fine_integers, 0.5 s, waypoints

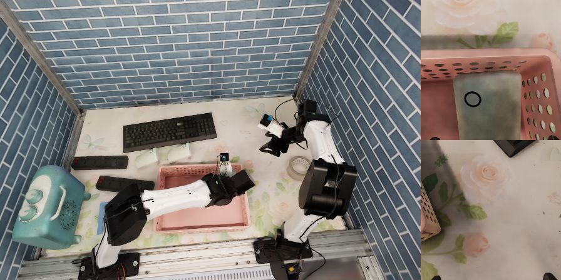R 361 -297 161, 33 58 -75, 87 -50 0, 73. L 244 -136 93, 61 -19 -77, -13 -98 14, 77. Camera -119 -46 904, 57 -4 -82, -9 -100 -1
36129,-29721,16089,-22847,-13223,-8696,7294,24406,-13598,9287,27942,-1124,9735,7692

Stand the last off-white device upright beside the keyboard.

36118,-29714,16094,-22839,-13227,-8694,7280,27431,-14334,4147,28155,-1469,9361,7812
